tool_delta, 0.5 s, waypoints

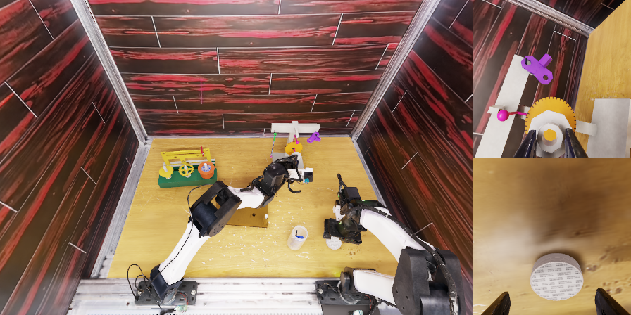R 367 842 295, -2 100 1, 98 2 -17, 75. L 239 724 578, 64 5 76, 25 93 -27, 22. Camera 885, -1 77 63, 100 1 0

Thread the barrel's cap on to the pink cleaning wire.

R496503501499499501499 L496500505499500500478
